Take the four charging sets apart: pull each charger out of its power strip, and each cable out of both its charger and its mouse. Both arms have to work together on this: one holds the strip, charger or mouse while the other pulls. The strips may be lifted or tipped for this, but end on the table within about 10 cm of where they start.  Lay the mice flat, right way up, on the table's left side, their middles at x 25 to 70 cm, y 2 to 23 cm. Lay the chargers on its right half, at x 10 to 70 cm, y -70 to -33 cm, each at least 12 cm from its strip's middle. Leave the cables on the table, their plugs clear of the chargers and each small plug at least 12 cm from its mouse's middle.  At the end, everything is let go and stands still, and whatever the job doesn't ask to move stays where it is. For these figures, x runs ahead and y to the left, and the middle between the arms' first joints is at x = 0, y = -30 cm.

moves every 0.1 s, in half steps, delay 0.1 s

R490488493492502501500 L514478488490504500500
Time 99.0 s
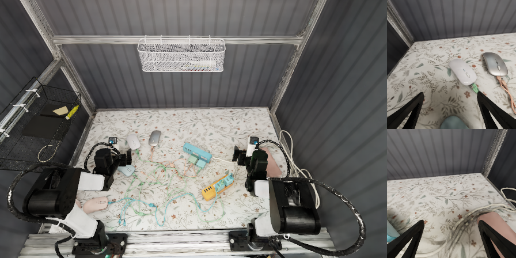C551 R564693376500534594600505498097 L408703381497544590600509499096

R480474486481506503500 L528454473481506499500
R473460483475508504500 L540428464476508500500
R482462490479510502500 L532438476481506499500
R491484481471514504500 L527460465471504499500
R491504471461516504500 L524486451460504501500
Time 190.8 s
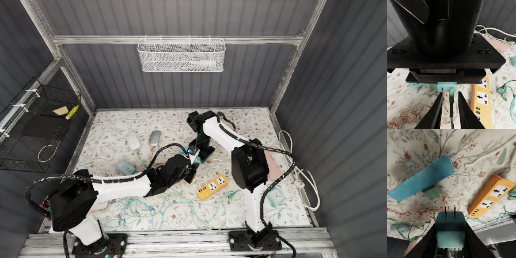C551 R507695359489599487576500435041 L504689352555553564576500435028

L509514504
L507514500
R497500498 L506514499
R495500497 L505512496
R493500495 L503514495
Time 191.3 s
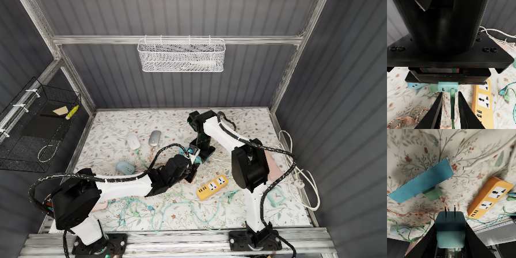C551 R508695360490599487575499434041 L504689353556552565576499436028

R495500497 L503514495
R495500497 L503514495
R495500497 L503514495
R495500497 L503512495
R493500495 L503510495
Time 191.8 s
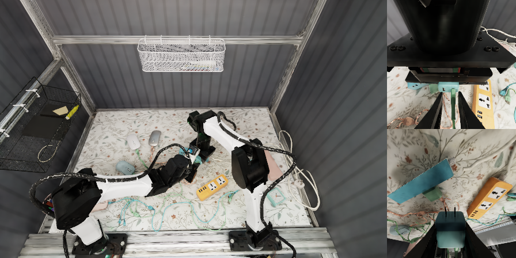C551 R508695360491599488576499435041 L504689354555552565577499436028

R493500495 L503508495
R492500494 L502506497
R492500494 L502506497
R492500494 L502506497
R492500494 L502506497
R492500494 L502506497
R492500494 L502506497
R493500495 L503504495
R493500495 L503504495
R493500495 L503504495
R493500495 L503504495
R493500495 L503504495499502502472
R493500495 L503504495499502502472
R494498491 L502506497498502503489
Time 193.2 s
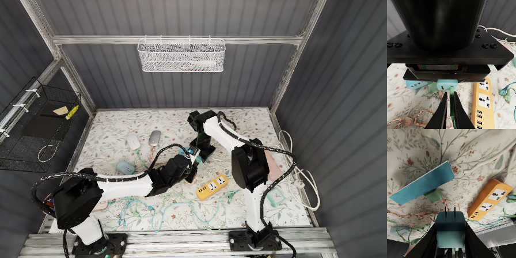C551 R508695361491599489576500435041 L504690353556552565576499435010

R496496488 L500504497499500502495
R496498488 L500504497499500502495
R496498488 L500504497499500502495
R496496488 L500504497
R496496488 L500504497
R509500504502502497490 L496510488495502507495
R521504519509504491490 L493514478494504508495
R532508535514506488490 L492514480494504508495
R542510549520508482490 L490512483494502508495
R548510558522508479490 L489512485494502508495
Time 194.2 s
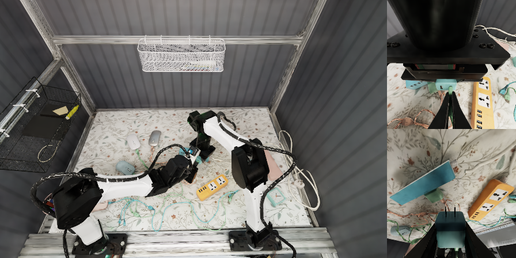C551 R508695361490599489576500435041 L504690353556552565576499435007

R555512565526510477490 L489512485494502508495
R555512565525510478490 L483506476490502510495
R553512564525510478490 L478498465486500512495
R553512564526508477490 L472492456482500515495
R556512566527508475490 L471486451481500516495
R563512571528508473490 L472482449480500515495
R570514578532510471490 L472478446480500515495
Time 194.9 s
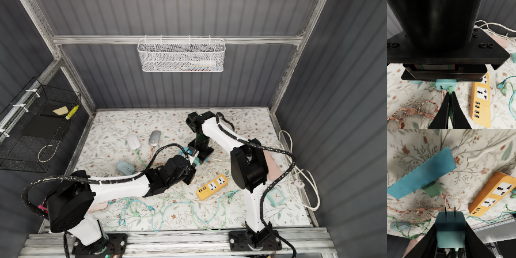C551 R505695357486598484576500435041 L501689350553558562576500435007

R574514583535510468490 L471474443481500513495
R576516587536508466490 L469470439481498513495
R565512577533506470490 L475470446483500510495
R543506543522502476490 L484474467489498505495
R517502497505492479490 L492464497
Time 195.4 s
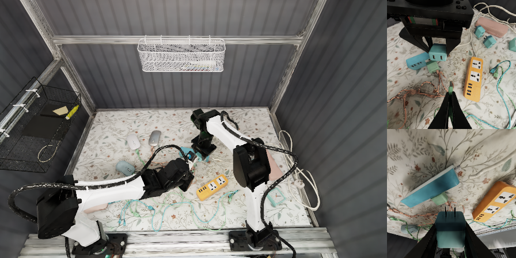C551 R509696365485599492571506430041 L498690340548570553575499434007

R510502482502490480490 L499452509506496492495
R509500477498490482490 L506446512509496491495
R512500476497490483490 L507442515510496490495
R513498475497490483490 L505446513510496490495
R512498472495490482490 L502460511509496491495
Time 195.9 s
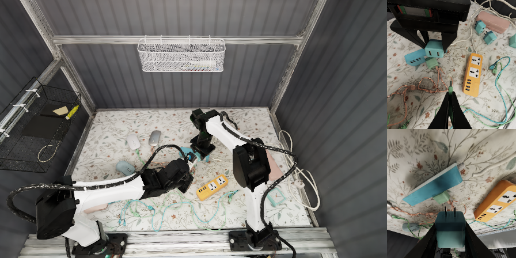C551 R507695364482598492572507431041 L498689339547571552575498434007

R513498470495490482490 L497482508505498496495
R513498470495490482490 L498498506
R515498471497490483490 L499502504
R519498477498490482490 L499504504
R521500480500492478490 L500504503
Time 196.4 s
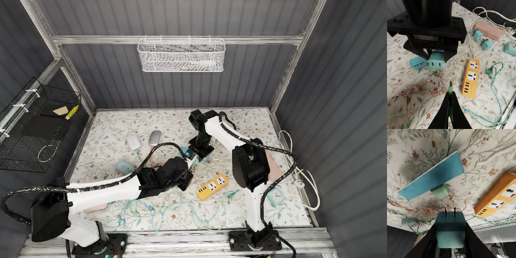C551 R504695362479597487573507432041 L498685340549568554576497435007

R525500481502492477490 L500504503
R526500484502492477490 L502504501
R528500485502492477490 L502504501
R529500486502492477490 L502504501
R527500490503492478490 L502504501
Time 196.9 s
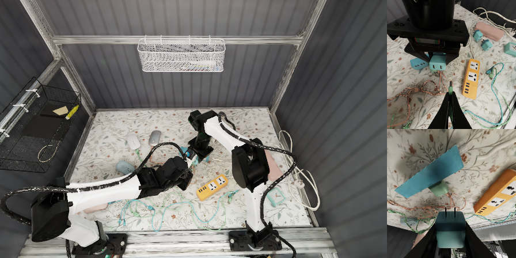C551 R504695359480597485574504432041 L498684340549568555576497435007

R526500498507494480490 L501506498
R523500506509496484490 L501506498
R519498511508498489490 L501506498
R515498510507498493490 L501506498
R507496507505498496490 L500506497
